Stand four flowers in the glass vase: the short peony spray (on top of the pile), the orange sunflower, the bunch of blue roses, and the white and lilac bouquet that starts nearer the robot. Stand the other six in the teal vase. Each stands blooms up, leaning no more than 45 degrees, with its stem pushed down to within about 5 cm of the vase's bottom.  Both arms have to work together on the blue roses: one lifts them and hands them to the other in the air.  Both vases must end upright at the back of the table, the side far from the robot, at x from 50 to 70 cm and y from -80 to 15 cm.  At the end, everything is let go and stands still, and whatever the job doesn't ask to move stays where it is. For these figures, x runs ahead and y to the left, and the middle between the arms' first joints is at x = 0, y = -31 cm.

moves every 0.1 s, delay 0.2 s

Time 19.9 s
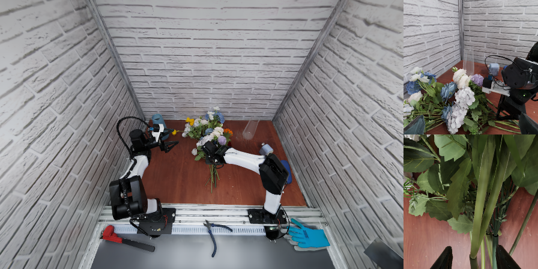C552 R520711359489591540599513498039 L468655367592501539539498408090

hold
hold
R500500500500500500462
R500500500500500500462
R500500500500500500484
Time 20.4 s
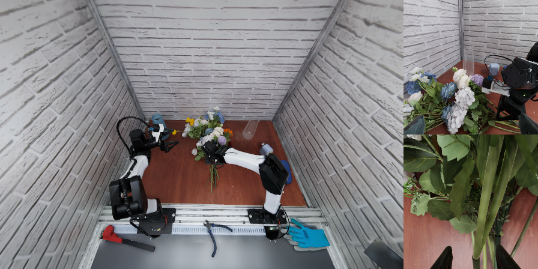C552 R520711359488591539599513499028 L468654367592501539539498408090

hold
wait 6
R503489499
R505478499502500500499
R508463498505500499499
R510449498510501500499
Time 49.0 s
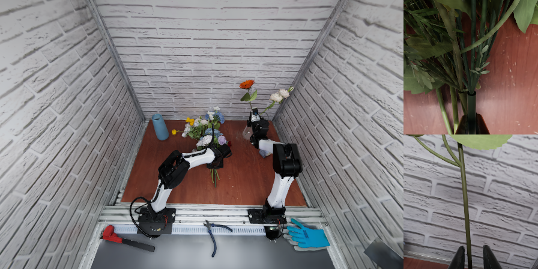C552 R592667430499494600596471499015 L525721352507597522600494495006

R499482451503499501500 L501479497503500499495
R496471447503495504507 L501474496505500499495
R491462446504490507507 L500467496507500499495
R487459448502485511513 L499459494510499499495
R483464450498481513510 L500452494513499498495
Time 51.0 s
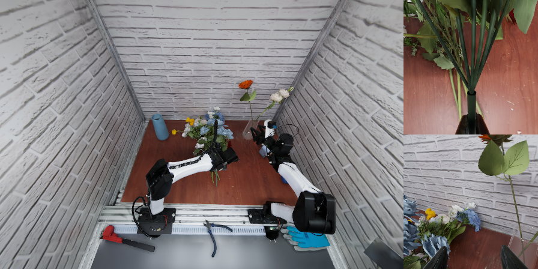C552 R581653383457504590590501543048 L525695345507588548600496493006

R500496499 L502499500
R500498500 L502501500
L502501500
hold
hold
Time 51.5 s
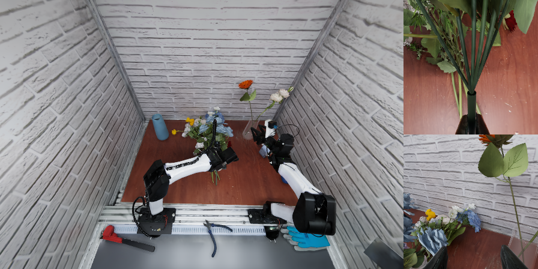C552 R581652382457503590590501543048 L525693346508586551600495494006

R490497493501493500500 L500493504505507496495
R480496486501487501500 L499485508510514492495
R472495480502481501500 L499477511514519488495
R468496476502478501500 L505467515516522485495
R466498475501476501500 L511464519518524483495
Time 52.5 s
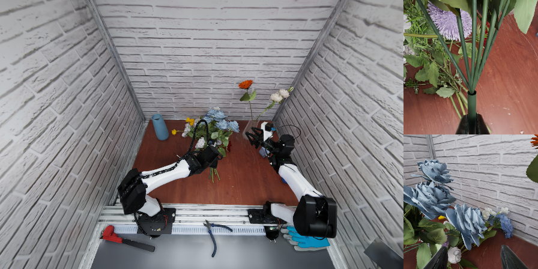C552 R568650373431501572572502569048 L520685351539569561591483461006

R465496473501476502500 L519455511522530480495
R467498476501477501500 L518453510523531480495
R469499480501478502500 L517451508524532480495
R469499483501479503500 L516449505525533479495
R469496486502481504500 L515448503526534479495
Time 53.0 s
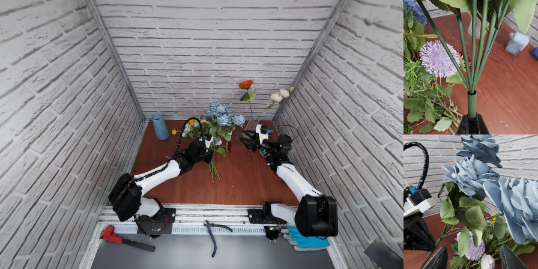C552 R555648363413497549549501587048 L520677358565548559574478437006

R470494489503482506500 L514450501526534480495
R472493495504485508500 L514455500525534481495
R474493499504487510500 L512459497524533482495
R474491502505488511500 L510458497525533482495
R475488502506489512500 L508452497527533482495
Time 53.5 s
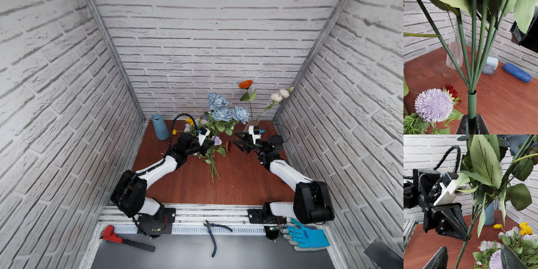C552 R544649360404492528528503596048 L521665364587521545549481415006

R483486501506493509500 L507455494524527485495
R491485499506496507500 L505463489519520489495
R497486498505499504500 L504473486513514493495
R498491501503500503500 L503481489509510496495
R497496503 L503487493506508497495
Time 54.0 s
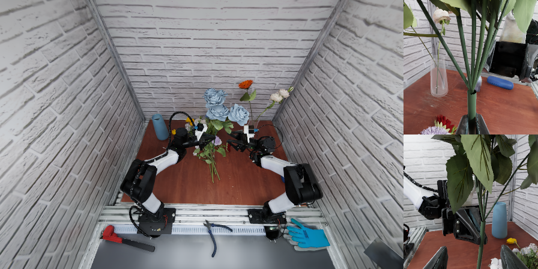C552 R537648360403482517517501598048 L523657366597500525525493403006

R497498504 L502489495505507498495
R497500504 L502491497504505498495
R498501504 L501497499502503500495
R500501503
R500500502 L500503501
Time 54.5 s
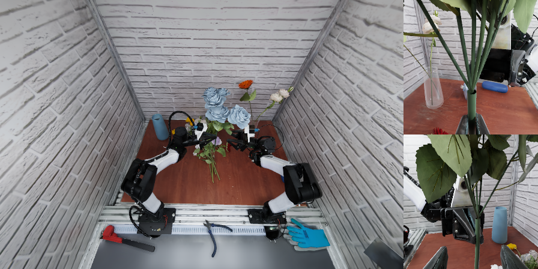C552 R536646360403480516516499599048 L524652364598495517517499402006

L499503502
L500503502
L500503502
L500502501
hold
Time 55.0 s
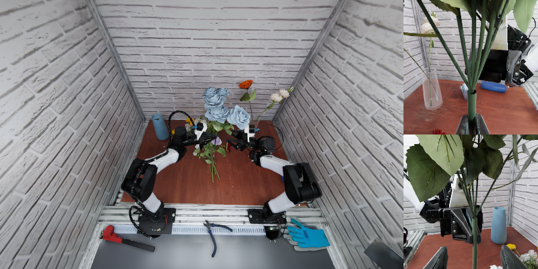C552 R536646360404479517517500598048 L523652364599495516516499401006

hold
hold
hold
hold
hold
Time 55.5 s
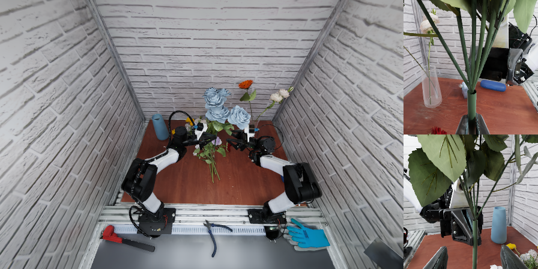C552 R536646361404479517517500598048 L523653364599496516516498401006

R496496503
R492492505
R479490507
R468491509
R464495510
R468498512498502499500
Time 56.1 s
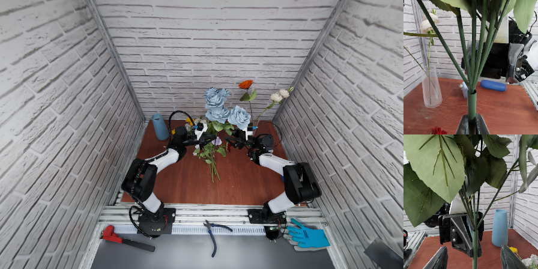C552 R532643361403479515516499599048 L523653364599496516516498401006

R477500512498504499500
R483500511498504499500
R488500508499503499500
R492500507
R495501505
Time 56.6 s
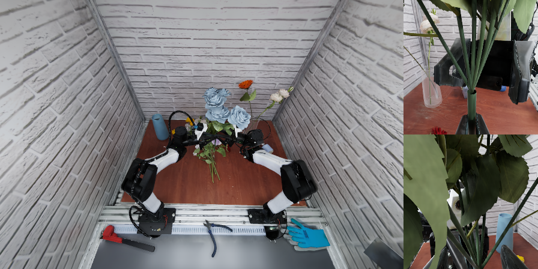C552 R520640363403479515515501599048 L523653364599496516516498401006

R496501504
R498500502
hold
R500499500502501500460
R500499500502500500460
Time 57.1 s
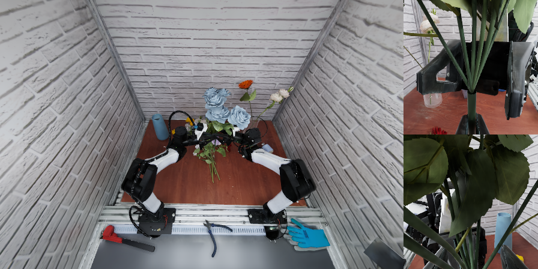C552 R518641365403480517517502599048 L523653364599496516516498401006

R500499500502500500472
R501499500501500500493
hold
hold
hold
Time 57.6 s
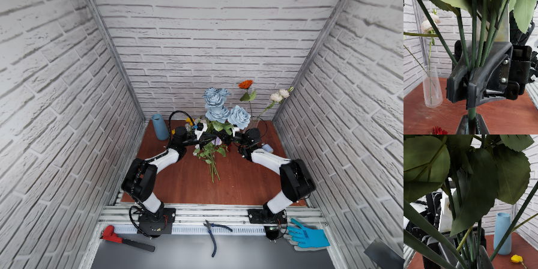C552 R518641365403480517517501599004 L523653364598496517517498401006

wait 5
L500499500500500499514
L500499500500500499511
L500500500500500499508
L500503500
L500506501497500501500
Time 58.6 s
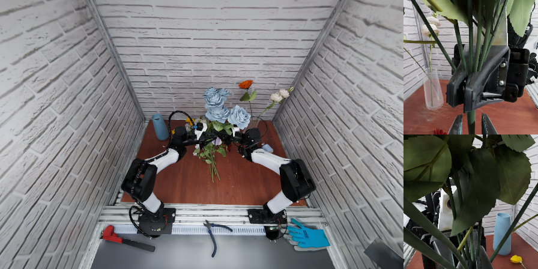C552 R518641365403480517517501599003 L523652364598495517517500401017

L501507501497500501500
L501507501497500501500
L501507501497500501500
L500506501497500501500
L500506501
L500506500
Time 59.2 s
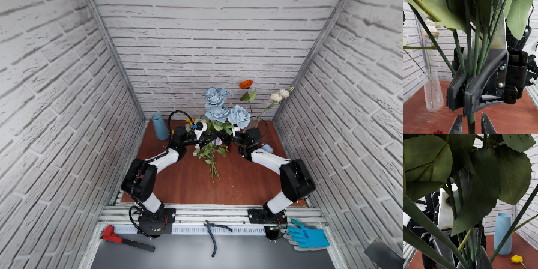C552 R518641365403480517517501599003 L523651364598494517517500401016

L500505500
L500505500
L500504500
L500504500
L500504500
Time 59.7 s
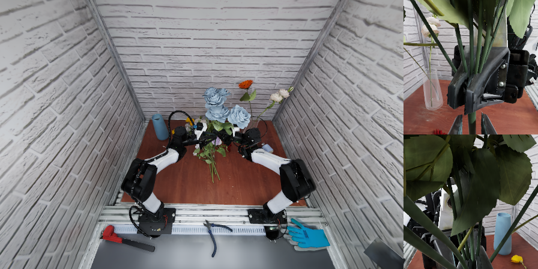C552 R518641365403480516517501599003 L523652364598495517517499401016

L500503500
L500503500
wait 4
L490500499500500500512
L479500497500500500512
L464499495500500500509
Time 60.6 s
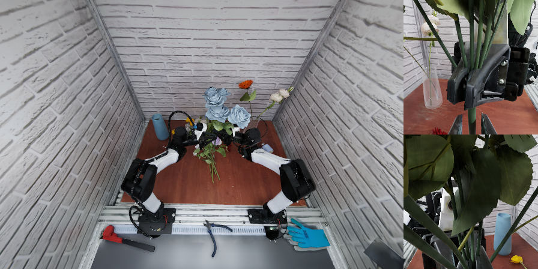C552 R518641365403480516517501599003 L523653364598495517517498401019

L455491490
R523489513501510501499 L448485488505500499500
R546478525502520501499 L445484487505499500500
R566468535502529501499 L442488491504497501500
R575461537503533502499 L441491494503495502500
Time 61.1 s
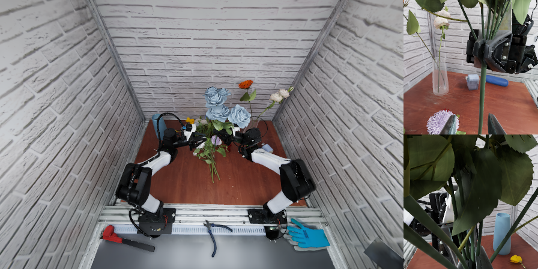C552 R520640367404480519519501598003 L507655365597497523522495403029

R572463536503534502499 L440495496501494503500
R571467540501534501499 L440498497500494503500
R571469541500534501499 L441499498501494503500
R572468541500534501499 L442500498501494503500
R567472537500535501499 L464499495501497503500
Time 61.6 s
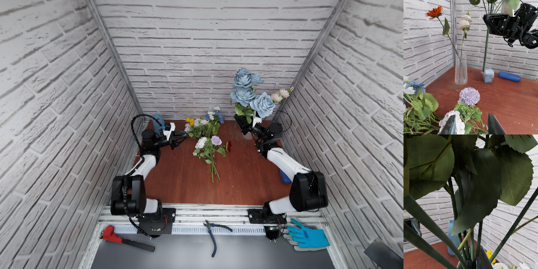C552 R549626381419476554557497582003 L480653368593498537536496407029

R563477534501536501499 L485497492502501502500
R554487530501536501499 L501493491503504502500
R549493528501536501499 L504491492504504502500
R547496528502537501499 L503491493504503502500
R548497529502539501499 L503489494505502502500
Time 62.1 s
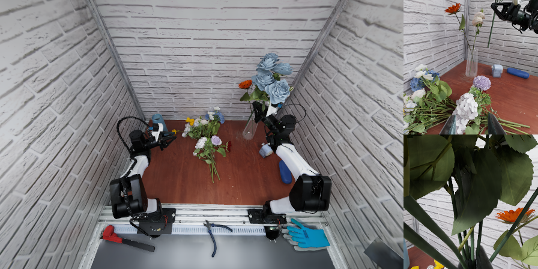C552 R573618395449474582585497552003 L467655368590501543543494410029

R546499532502537501499 L502489496505502501500
R544502532502535501499 L501492498503501501500
R539504533502528500499 L501496500
R534504533503521500499 L500498500
R527503534503513499499
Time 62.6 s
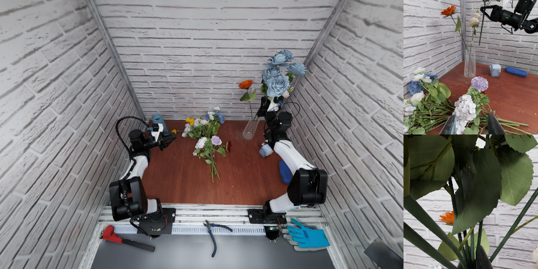C552 R589619407487473595599498513003 L467653367591501541541498409029

R524502535504508499499
R518497522504505499499
R511493509504503499499
R504489498504502499499
R501485496505501499499
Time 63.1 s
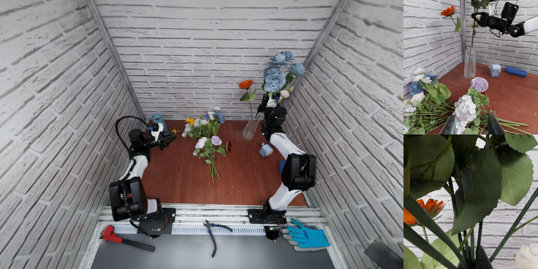C552 R598625421500475597600498500003 L467653367591501541541498409029

R501486496505501499499
R501487496504501499499
R501489496504501499499
R501492497
R501495498
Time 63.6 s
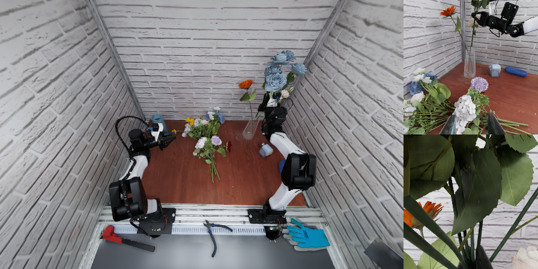C552 R598623421500473596600497499003 L467653367591501541541498409029

R500497499
R500498499
hold
hold
hold
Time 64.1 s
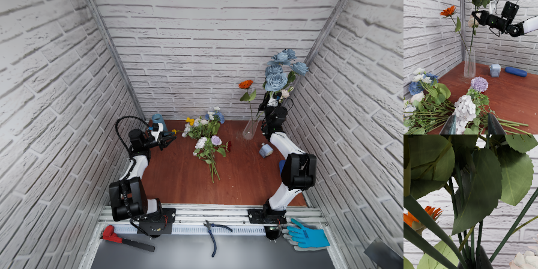C552 R599622421501471596600496498003 L467653367591501541541498409029

R500508500499500498499
R500516501499501497499
R500525501499501496499
R499536502498501497499
R499546504496500498499
R500550505496498499499
R500555506496496499499
R499558506495493499499
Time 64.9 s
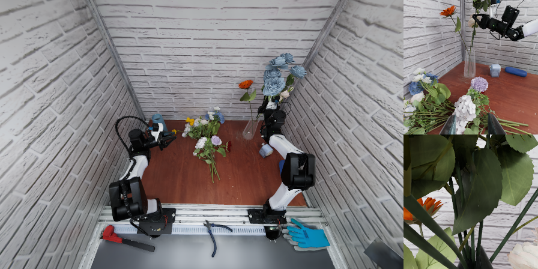C552 R599627420501469595600493497003 L467653367591501541541498409029

R498559507494490499499
R497557508493488500499
R495556510490485501499
R493557512487484502499
R492558514484483502499
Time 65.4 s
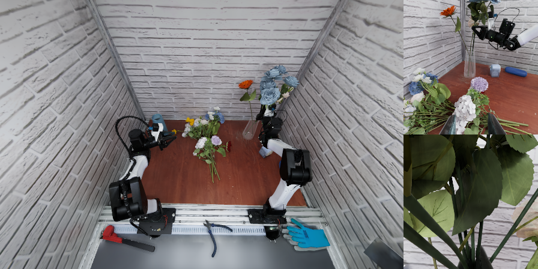C552 R600643422495473596600491503003 L467653367591501541541498409029

R492559515483483502499
R492556515483484502499
R493551514484486503499
R493544511485488503499
R493540510486490503499
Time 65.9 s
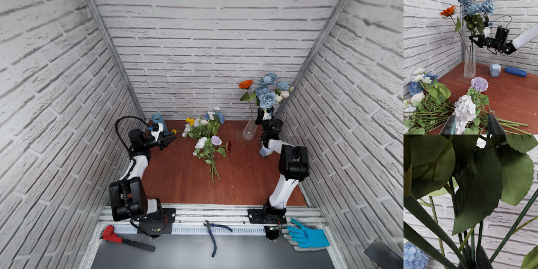C552 R599657426479485597598493520003 L467653367591501541541498409029

R494533507489493503499
R496528504491495503499
R497524502493497503499
R498522502494497502499
R499521502494498502499
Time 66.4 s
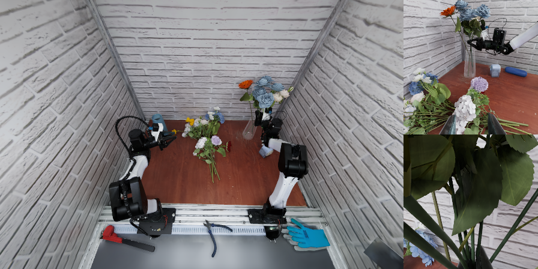C552 R598663428472492596596496528003 L467653367591501541541498409029

R499521502494498502499
R499519502494498502499
R500514501496499502499
R500507500
R500502500
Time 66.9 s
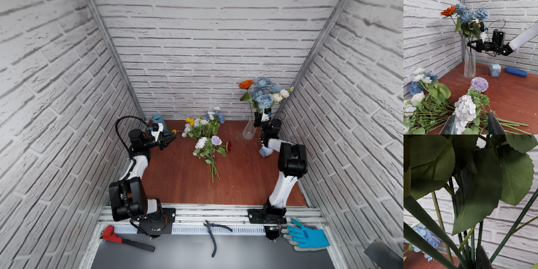C552 R598667429471496596596498529003 L467653367591501541541498409029

hold
hold
R500500499500500499523
R500500499500500499523
R500500499500500499516
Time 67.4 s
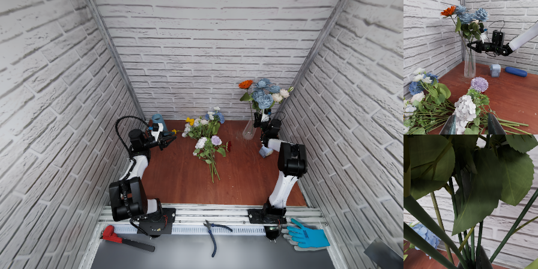C552 R598668429471497596596500529006 L467653367591501541541498409029

hold
hold
hold
hold
hold
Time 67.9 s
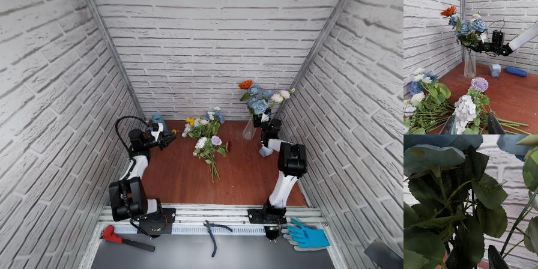C552 R598668429470497595595500530024 L467653367591501541541498409029

hold
hold
R504500488
R507499476
R509497462499500500500
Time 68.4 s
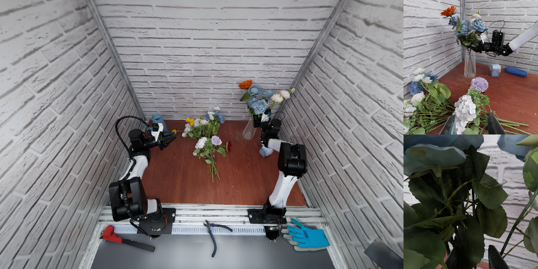C552 R598669429470497595595499530024 L467653367591501541541498409029

R509493456
R498486450497500498500
R488482446494499497500
R475484444487499495500
R467492445481500494500
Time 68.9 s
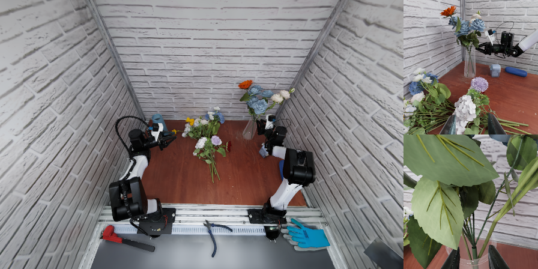C552 R602671413472503596596501527024 L467653367591501541541498409029

R460505448475500494500
R462518449470502494500
R466528448466504494500
R467532445464505493500
R462533447466505491500
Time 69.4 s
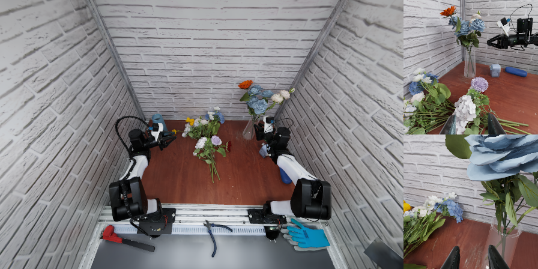C552 R587660391470519593595499531024 L467653367591501541541498409029

R459530450469506489500
R453537457472506488500
R451543463475508487500
R451544469478509487500
R453542474481510487500
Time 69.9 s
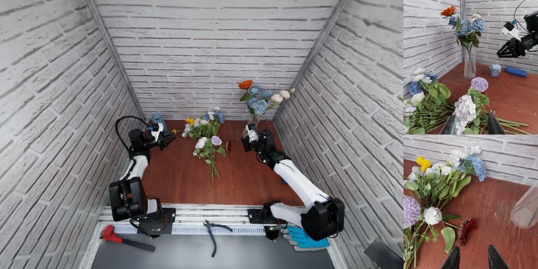C552 R564670372472553580594499534024 L467653367591501541541498409029

R452538477484510487506
R449534477486510488506
R447534478486510488505
R448535478487509488500
R461534484489509490500
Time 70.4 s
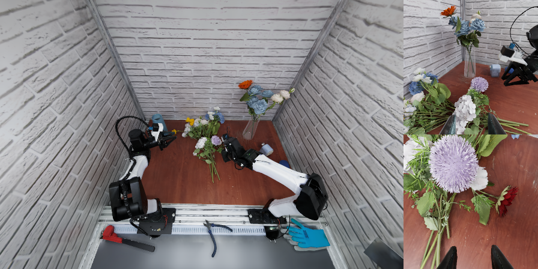C552 R537687361482576563593492536030 L467653367591501541541498409029

R473534488492508492500
R489535498495508494500
R495536506498506496500
R498524507500505497500
R500512506502504499500
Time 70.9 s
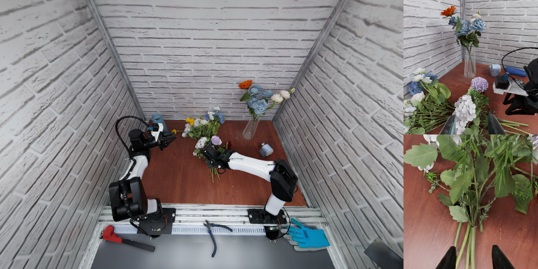C552 R522703356493585552593487533031 L467653367591501541541498409029

R502504503502503499500
R503502502502503498500
R505503501501502498500
R505503501501502497500
R505503500500502497500
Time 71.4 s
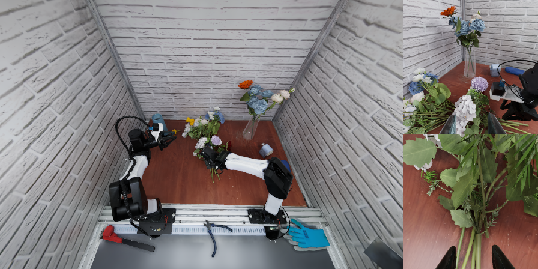C552 R520707357493585552594488532031 L467653367591501541541498409029

R503503500
R503503499
R502503499
hold
hold
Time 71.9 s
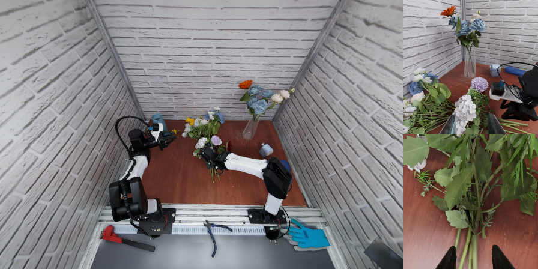C552 R521707357496585553594485530031 L467653367591501541541498409029

hold
R499499501
R498498501
R498498501
R498498501
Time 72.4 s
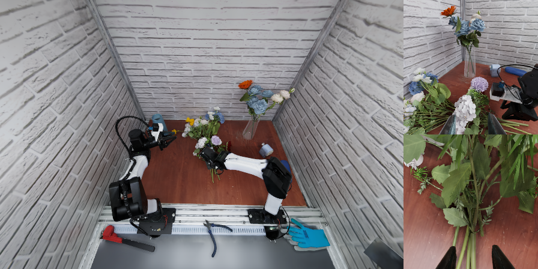C552 R522708357497585552594485530031 L467653367591501541541498409029

R498498501
R499498500
R499499500
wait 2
R499511508
R500523516501500501500
R498530520
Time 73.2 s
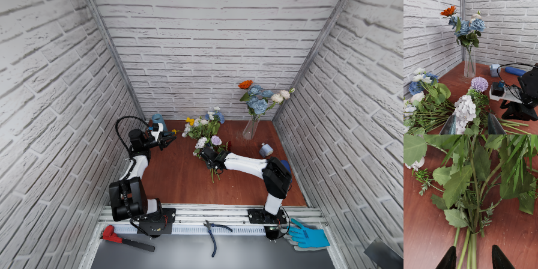C552 R522707357497585553594485530031 L467653367591501541541498409029

R499532520
R497527514
R496522510500497502500
R496516506499497502500
R498514504
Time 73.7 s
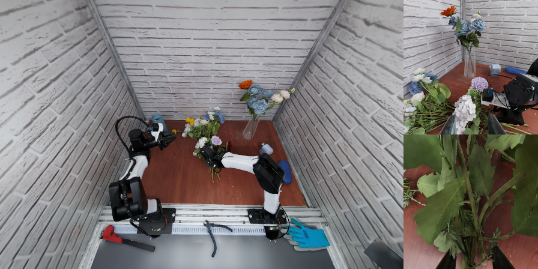C552 R522717364498584554595484528031 L467653367591501541541498409029

R499512501
R499510500
R499509499
R500508498
R500508497
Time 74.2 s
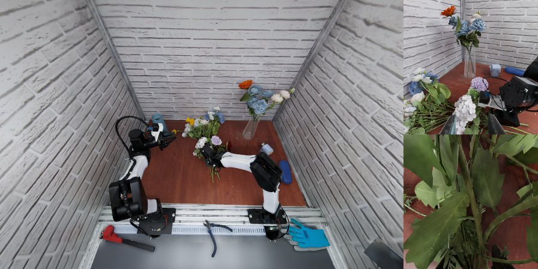C552 R521719367496584554595485529031 L467653367591501541541498409029

R500507497
R500507497
R501507497
R502506497
R501504499
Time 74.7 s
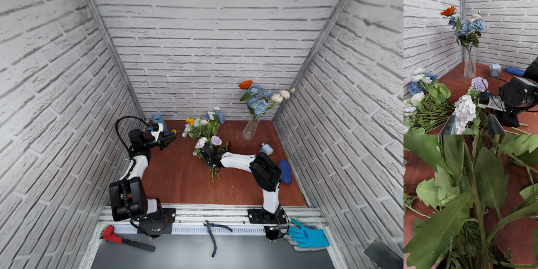C552 R521720367495584554594486530031 L467653367591501541541498409029

hold
hold
hold
hold
R499499503
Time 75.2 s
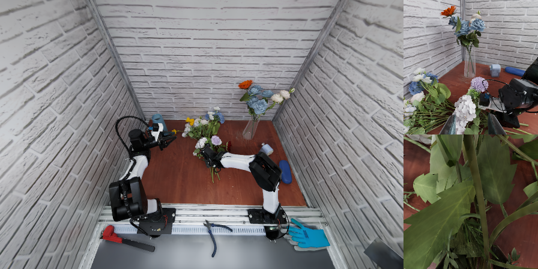C552 R521721366495585552594486531031 L467653367591501541541498409029

R498498507
R497498508
R496495509
R495493506
R496493504
R497495502501500500469
R497495502501500500469
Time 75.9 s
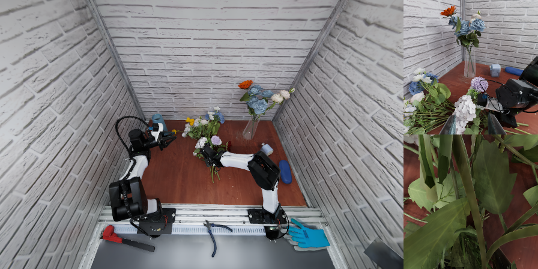C552 R521722368496585552594486531031 L467653367591501541541498409029

R497495502501500500488
R497495503501501501492
R498495503501501501492
R499496502501501501492
R499497501
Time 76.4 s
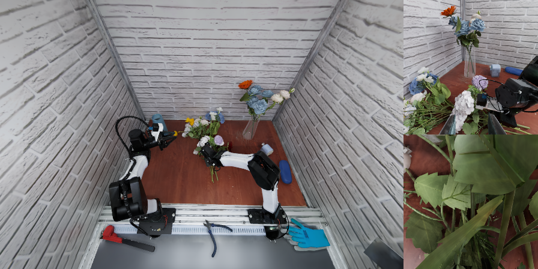C552 R521722368496585552594485531009 L467653367591501541541498409029

R499498501
R500498501
R500498502
hold
hold
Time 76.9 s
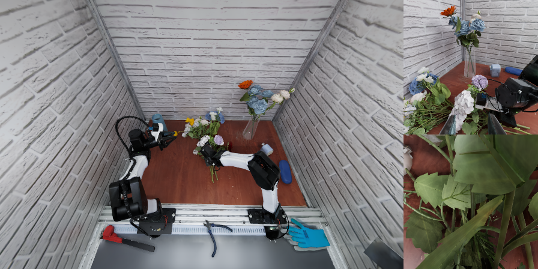C552 R521721368496585552594486531009 L467653367591501541541498409029

R500492500
R501485500
R503478498502500500492
R504472497504500501492
R507466495509500503492
R509461493512500504492
R508471493510500503492
